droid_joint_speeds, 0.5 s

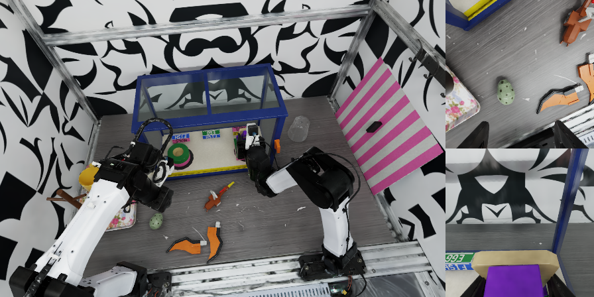R joints 34 118 49 61 31 5, 468 -101 125, 99 3 -13, 3 -100 -1, 57. L joints -22 72 67 -73 2 9, 217 213 180, 15 -10 -98, -51 -86 1, 61. Camera -93 30 889, 56 -4 -83, -10 -99 -3

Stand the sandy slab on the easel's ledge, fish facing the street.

[0.00, 0.00, -0.01, 0.02, -0.02, 0.01, 0.07, 0.00, 0.09, 0.02, -0.04, -0.05, -0.06, 0.36]
